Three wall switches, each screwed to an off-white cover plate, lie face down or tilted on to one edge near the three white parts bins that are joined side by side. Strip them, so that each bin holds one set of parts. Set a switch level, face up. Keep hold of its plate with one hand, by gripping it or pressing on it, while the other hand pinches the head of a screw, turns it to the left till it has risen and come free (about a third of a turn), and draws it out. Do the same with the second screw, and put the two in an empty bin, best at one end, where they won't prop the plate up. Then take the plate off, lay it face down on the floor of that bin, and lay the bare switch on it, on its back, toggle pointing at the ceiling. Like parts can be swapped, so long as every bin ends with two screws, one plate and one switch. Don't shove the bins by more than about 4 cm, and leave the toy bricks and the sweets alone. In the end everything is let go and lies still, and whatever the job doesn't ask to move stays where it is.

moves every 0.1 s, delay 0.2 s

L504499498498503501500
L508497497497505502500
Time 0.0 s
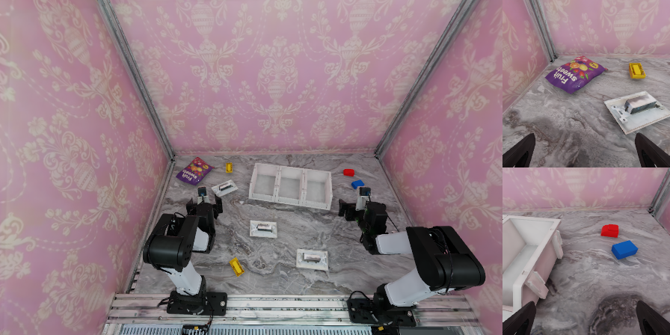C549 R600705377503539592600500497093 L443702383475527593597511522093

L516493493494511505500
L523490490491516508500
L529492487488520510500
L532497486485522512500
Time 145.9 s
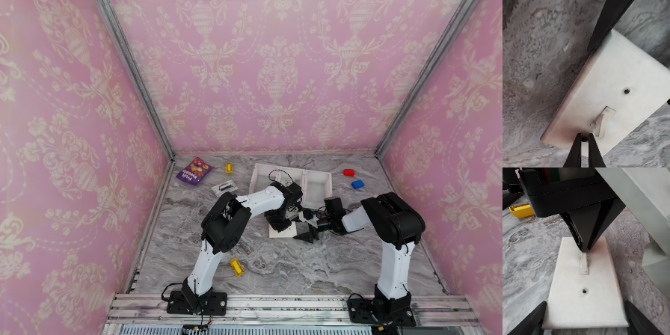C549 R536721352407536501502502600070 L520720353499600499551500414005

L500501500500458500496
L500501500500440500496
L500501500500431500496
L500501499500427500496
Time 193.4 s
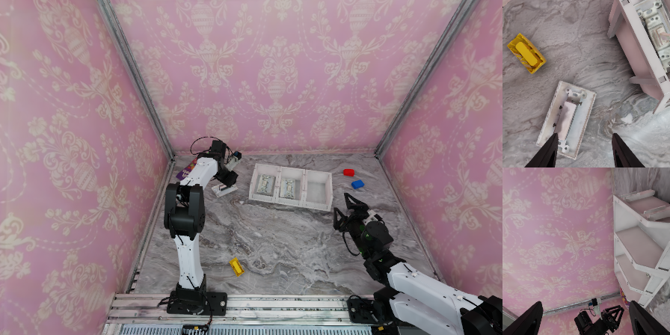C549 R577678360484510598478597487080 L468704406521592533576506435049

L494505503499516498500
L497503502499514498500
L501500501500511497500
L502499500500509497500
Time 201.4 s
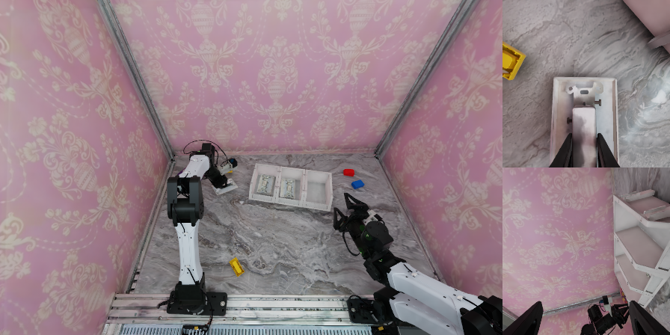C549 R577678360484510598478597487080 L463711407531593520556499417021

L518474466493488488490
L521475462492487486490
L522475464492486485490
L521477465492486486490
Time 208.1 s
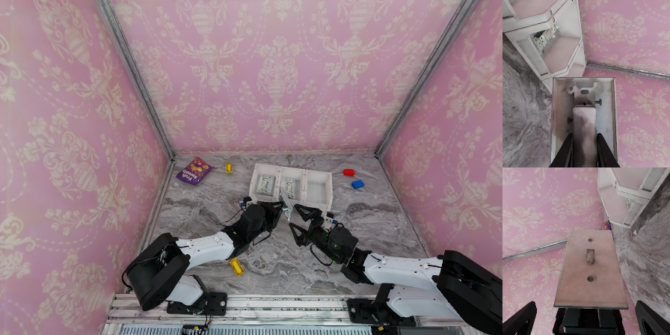C549 R531679348439512578488596476092 L523682359566528569513404526021

R498504506498504500500
R498506505497504500500
R498507505497504499500
R498506504497503500500
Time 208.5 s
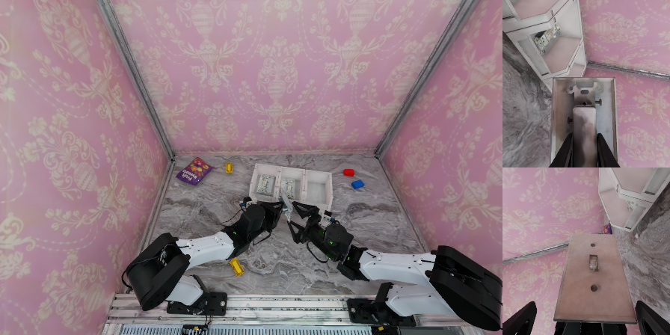C549 R530679350441512580488596476092 L523682359566528569514404526021

R498506501497502500500
R499508500497502499500
R500507499497501499500
R500507499497501499460
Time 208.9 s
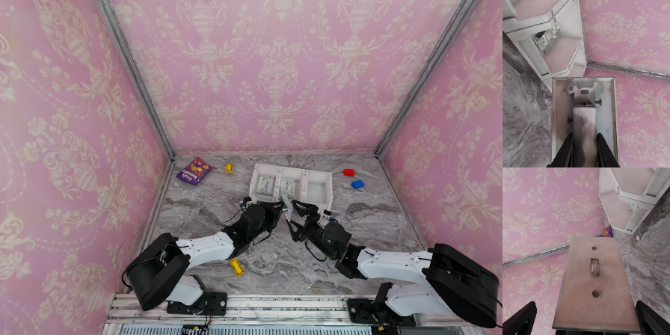C549 R530678351442512581487596476092 L523682359566528569514404526021

R500507499498501499460
R500503500499501500474
R500502500499501501478 L500503500
R500501500500501501478
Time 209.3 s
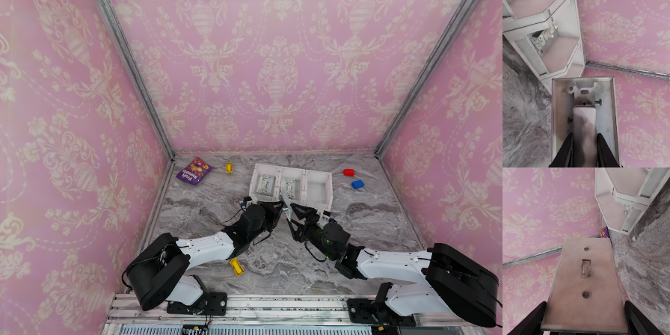C549 R530680351442515580489596474071 L523681359567527569513404525021

R501500500500501501478
hold
hold
hold
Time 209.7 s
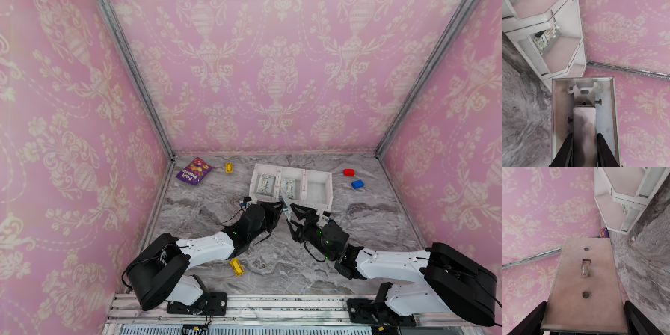C549 R529680351443515581488596474071 L523682359566528569514404525021

hold
L500500500500500500516
L500500500500500500516
L500500500500500500514
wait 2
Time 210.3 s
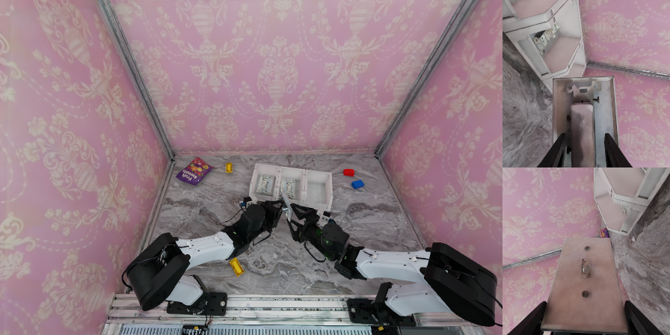C549 R530680351444515581488596474071 L523682359566528569514404525035

hold
L496498496
L491497491
R499498500 L483494483500501501500
R499498500 L476491476500501502500
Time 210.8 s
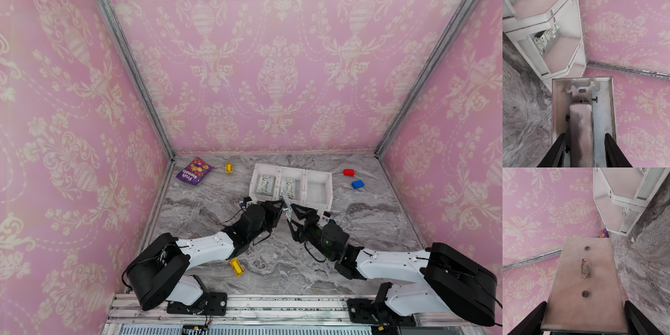C549 R530681351444515581488596474071 L523682359566528569514404525035

L479496480500506507500
L485506486500510513500
R499499500514496481490 L492520493500515519500
R499499500527493462490 L495524497500518522500
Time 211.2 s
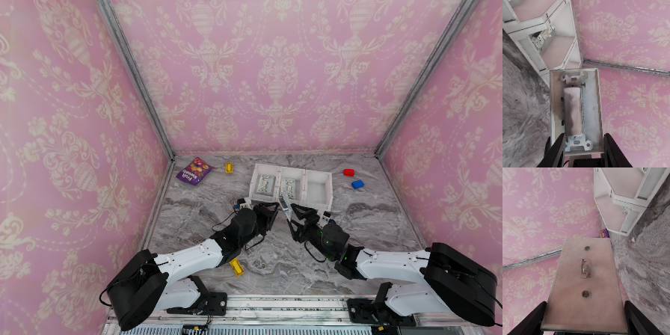C549 R530681351444515581488596474071 L517677353569526568516404521035

R499499500538491446490 L499518498501521522500
R499500500544489437490 L502513498502523521500
R499500500547489433490 L503512497503524521500
R499500500548489431490 L501515496503524522500
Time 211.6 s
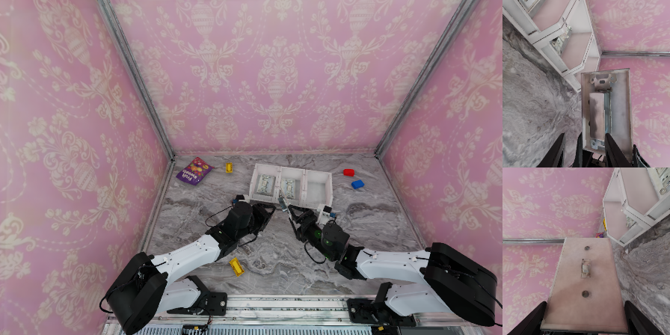C549 R530680351443515581528596502071 L515683355571541557539409517035

R499500500549488430490 L500516495502524522500
R500500500549488430490 L499515496502524522500
R501504501536489448490 L498515496502523521487
R501508500523489466490 L497515495502523521487
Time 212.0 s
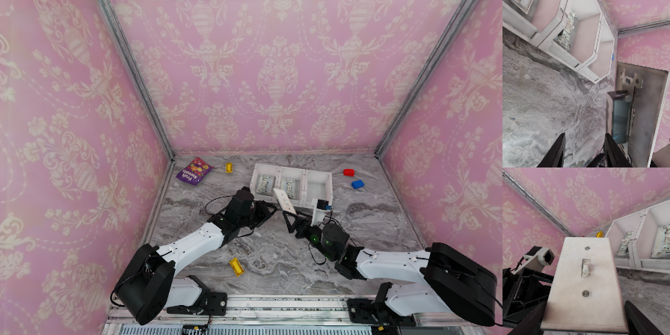C549 R529680350443515581575550544071 L515687356572554544559419504035

R504517501513485480490 L495516495502523522486
R505525501507480486490 L494516495502523522493
R503530500505475489490 L494515496502522522500
R498528496504471491490 L493516496502522522500
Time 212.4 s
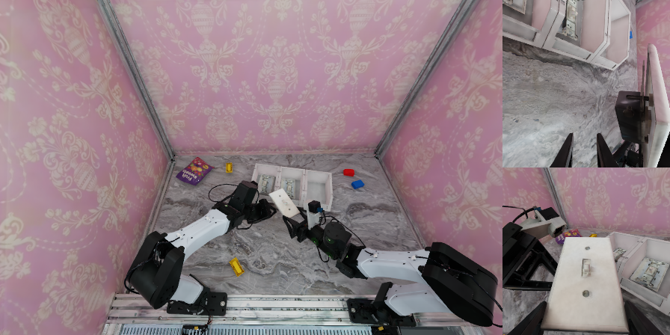C549 R532685352438518577579518559071 L516691357567567531573433487017

R495525492504468493490 L492516496501521522500
R494522490504467494490 L490516496501521522500
R495522489504467494490 L489516497502521523500
R494523489504466494490 L489514497502521523500
